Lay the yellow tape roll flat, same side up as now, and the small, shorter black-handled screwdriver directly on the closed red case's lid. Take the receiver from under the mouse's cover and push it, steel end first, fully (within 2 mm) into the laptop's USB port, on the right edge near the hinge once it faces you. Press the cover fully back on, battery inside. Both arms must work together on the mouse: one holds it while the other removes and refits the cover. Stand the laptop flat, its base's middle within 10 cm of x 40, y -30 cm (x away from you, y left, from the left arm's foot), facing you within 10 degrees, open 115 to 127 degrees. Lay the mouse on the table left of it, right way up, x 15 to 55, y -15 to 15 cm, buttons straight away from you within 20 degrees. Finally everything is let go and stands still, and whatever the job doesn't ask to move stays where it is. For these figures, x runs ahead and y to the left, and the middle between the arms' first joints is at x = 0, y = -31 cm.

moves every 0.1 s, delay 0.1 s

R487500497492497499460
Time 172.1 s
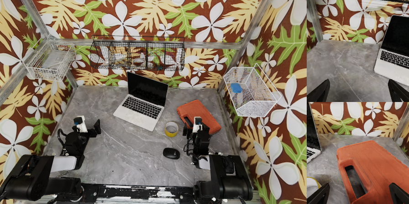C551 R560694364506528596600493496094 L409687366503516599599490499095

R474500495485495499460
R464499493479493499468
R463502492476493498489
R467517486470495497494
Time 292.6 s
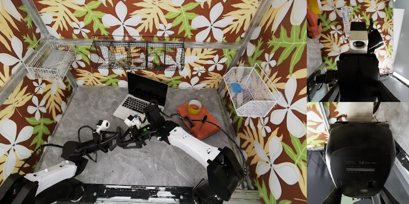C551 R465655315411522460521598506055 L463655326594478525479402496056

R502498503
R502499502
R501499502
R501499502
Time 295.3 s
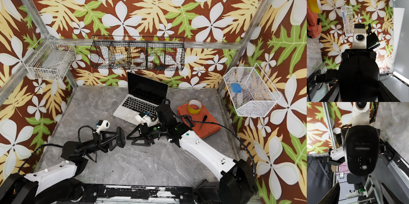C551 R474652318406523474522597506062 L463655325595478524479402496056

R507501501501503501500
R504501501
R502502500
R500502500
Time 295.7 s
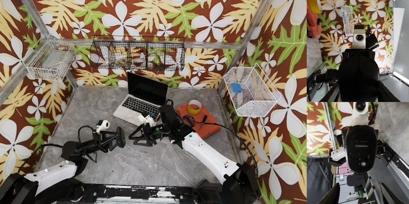C551 R476652319405523477522597505062 L463655325595478524479402496056

hold
hold
hold
hold
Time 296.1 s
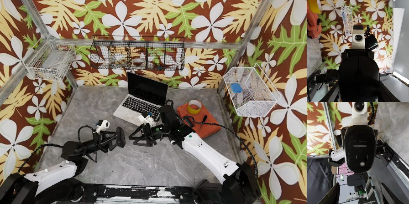C551 R476652319405523477522597505062 L463655326594478524479402496056

hold
hold
hold
hold
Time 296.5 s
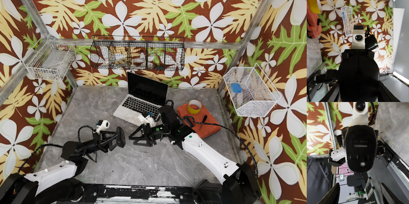C551 R476652319405522477521598506062 L463655326594478524479402496056

hold
R513500507499501497500 L498504515500495503490
R526499515499503496500 L497508530500490506490
R534497518499503495500 L496511539499487509490
R523502519499502492532 L493519546497484512490
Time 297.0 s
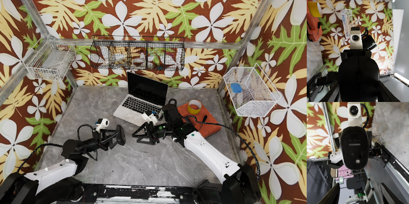C551 R481652323405525483524597505062 L463654329594479528480402493056

R509511517498502488532 L491525547496483514490
R500520516496502487518 L491527543496484514490
R499527522495506484500 L489531542495485516490
R498528527496508483500 L487532542496485517490
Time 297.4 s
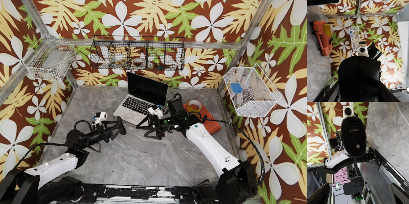C551 R486654331407533488533594504094 L461657342590489542492401491056

R498523526498508484500 L487529537496487516490
R499525529499509483500 L485532535496487518490
R499527530499510482500 L482535534495487519490
R499524526498508484500 L484531528496490517490
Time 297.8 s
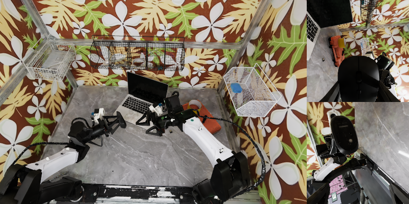C551 R486660339412547496547588499094 L458663354584502555507401493056

R500527528498509483500 L481534527494490519490
R502529530497511481500 L479536526494491521490
R501525524497509484500 L482530521495493518490
R503527526497510483500 L479534520494493520490
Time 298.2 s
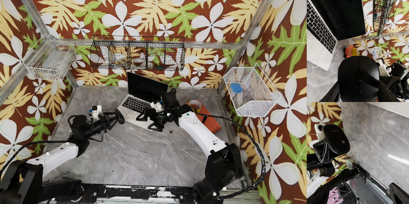C551 R486666349420559505559580494094 L452670363575516564524403497056

R505530528497511481500 L476538518492494523490
R504524523497509485500 L481532513493496519490
R506527525498510483500 L477534512492496521490
R508529526498512481500 L475538509490497523490
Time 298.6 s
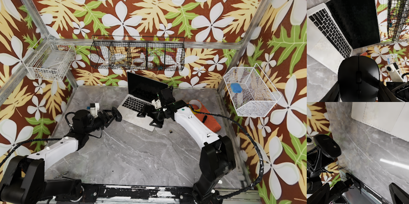C551 R488672357430570513569571488094 L446676370565531569541409502056

R510532533499514478500 L469541509488497526490
R512535535500515476500 L466542506487498528490
R516536534500515476500 L465543499485500528490
R519535534500515475500 L465544494484502528490
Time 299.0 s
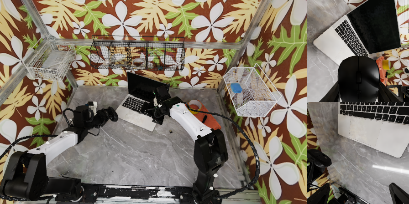C551 R490679367446581522579558480094 L438684375552549569561421510056

R521533533501515475500 L464542489482504527490
R522531532502516475500 L464541485481506527490
R523534530502515475500 L465537481480508526490
R523536529502515475500 L466536477479509525490
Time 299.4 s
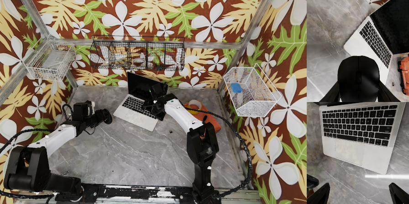C551 R495687378467589531585542469094 L427692376537569563579441518056

R518530520501511480500 L476529477482508518490
R514535515500508485500 L479526475483508515490
R511540513499506489500 L481523474483509513490
R507546517499505491500 L479521475483509513490
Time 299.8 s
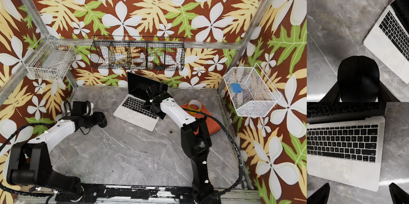C551 R500694385485592536588529462094 L419697373526581552590460519056

R505541513499503493500 L475520472480510514490
R505529507498502494500 L473521467477512515490
R504515503499502496500 L472519461474514515490
R504510502499501497500 L472518457472516515490
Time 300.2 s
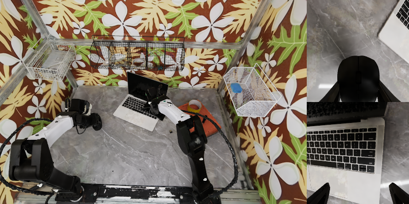C551 R501703388490593536588525460094 L412700369517590541596475515056

R504511501499501497500 L473518452471517513490
R504511500498501497500 L476518450471517511490
R503511499498501497500 L483516456475514508490
R503510498498501497500 L490520463479511505490
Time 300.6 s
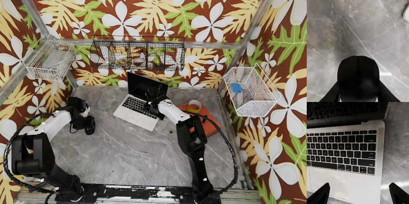C551 R501703389491592537588525460094 L403702363506597522600492506056

R502507498 L495522470483508502490
R502502499 L496524474486506501490
L497524475487504500490
L498523475488503500490
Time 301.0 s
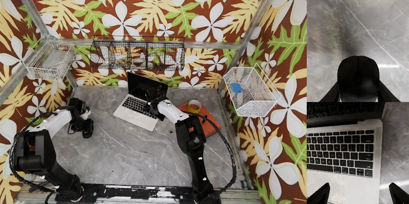C551 R502705389493593536588523459094 L400706359502599514600498498056

L499523476488502499490
L499521477489502499490
L498521478489502499490
L499521478489502499490
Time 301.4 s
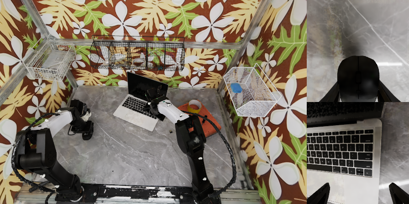C551 R502705389493593536588522458094 L399709358501599511600499496056

L499519478489501499490
L501516478490501498490
L501514478490501498490
L502512479490501498490
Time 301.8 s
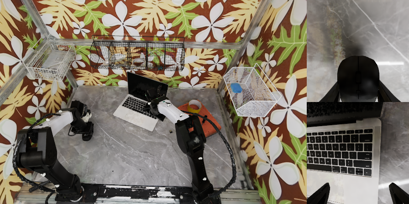C551 R502706388493593536588522458094 L399711358500599510600500495056

L502512479490500498490
L502512479490500498490
L502512479490500497490
L502510480491500497490
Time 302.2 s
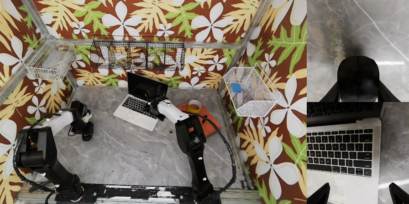C551 R502706388493593536588522458094 L398712357500600508600500495056

L502506484493500498490
L503502490496500499490
L502500495
L502500498
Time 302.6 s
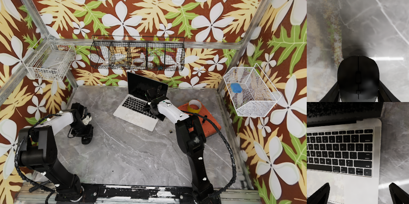C551 R502705388493593536588522458094 L398714353501600503600500496056

hold
L502499501
L502499502
L501499502
hold
L500502501
L500505501
L500507501
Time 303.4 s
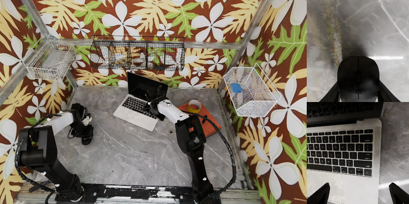C551 R502705388493593536588522458094 L398714352501600502600499496056

L500509502
L500510504
L500510504
L499511504
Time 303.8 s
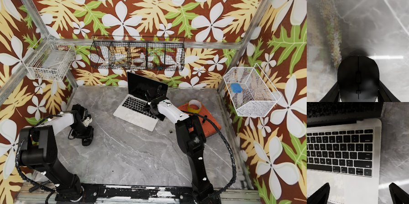C551 R502705388493593536588522458094 L398716351501600501600499495056

L499512504
L500500500500500500490
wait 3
L499500502501500500525
L499500502501500500524
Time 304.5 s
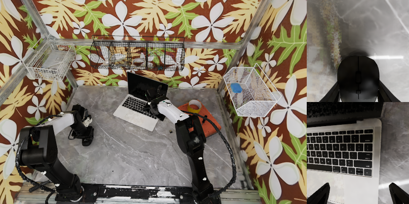C551 R502705388493593536588522458094 L398717351501600501600499495062

L500500501500500500517
hold
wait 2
L501479503
L502457505
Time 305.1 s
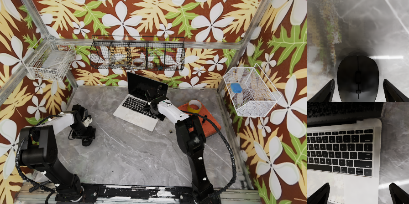C551 R502705388493593536588522458094 L399716351501600500600499496079

L510452517504502499500
L518455524507503497500
L522468520505504496500
L525481522505504494515
